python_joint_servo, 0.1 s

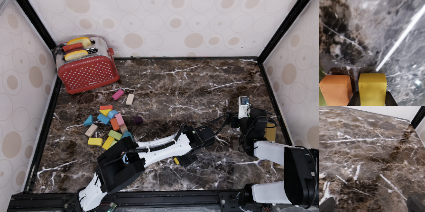R joints -4 88 22 37 3 -11, 376 -343 63, 86 -12 -49, -3 -98 19, 93. L joints -65 124 94 -60 0 -5, 175 -65 20, 0 0 -100, -86 -51 0, 31. Camera -13 44 836, 48 -2 -88, -2 -100 1
right.servo_j([-0.063, 1.537, 0.391, 0.638, 0.049, -0.190])
right.gripper.move(0.093)
left.servo_j([-1.128, 2.169, 1.635, -1.043, -0.002, -0.093])
left.gripper.move(0.031)

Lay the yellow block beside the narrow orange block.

left.servo_j([-1.129, 2.130, 1.632, -1.042, -0.002, -0.093])
left.gripper.move(0.043)
